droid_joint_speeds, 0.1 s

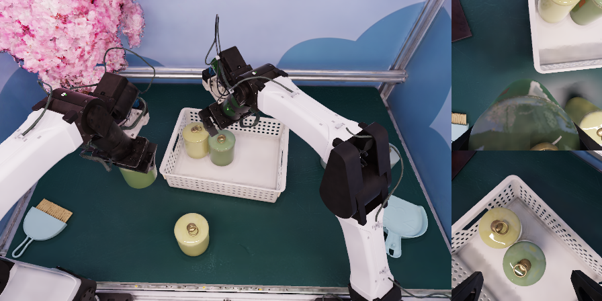R joints 36 122 117 -53 0 -2, 437 13 169, 42 30 -86, 60 -80 1, 93. L joints -19 81 76 -68 -2 -5, 280 210 189, 28 -7 -96, -24 -97 0, 79. Camera -104 -6 751, 60 1 -80, 2 -100 0

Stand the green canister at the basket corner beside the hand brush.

[0.01, 0.00, -0.13, 0.02, 0.01, 0.02, 0.00, 0.80, -0.34, -0.75, 0.46, 0.06, 0.19, 0.59]
